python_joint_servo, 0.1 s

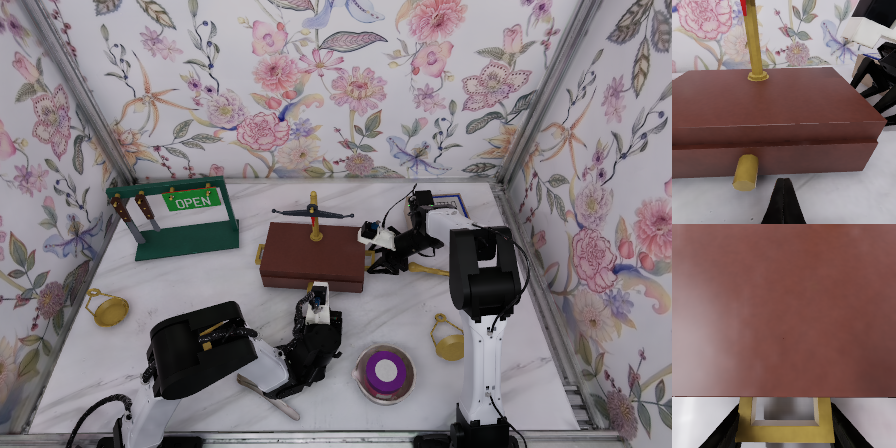R joints 5 128 90 -44 -44 -77, 432 -148 31, 5 71 -70, 100 -8 0, 56. L joints -65 122 46 57 -56 -17, 313 -27 57, 98 -11 -18, -11 -99 0, 0. Camera -144 -53 865, 64 0 -77, -1 -100 0
right.servo_j([0.090, 2.226, 1.578, -0.764, -0.773, -1.346])
right.gripper.move(0.056)
left.servo_j([-1.132, 2.137, 0.802, 0.992, -0.982, -0.300])
left.gripper.move(0.000)

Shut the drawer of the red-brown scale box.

right.servo_j([0.061, 2.240, 1.607, -0.826, -0.770, -1.411])
right.gripper.move(0.050)
left.servo_j([-1.151, 2.116, 0.784, 0.961, -0.993, -0.314])
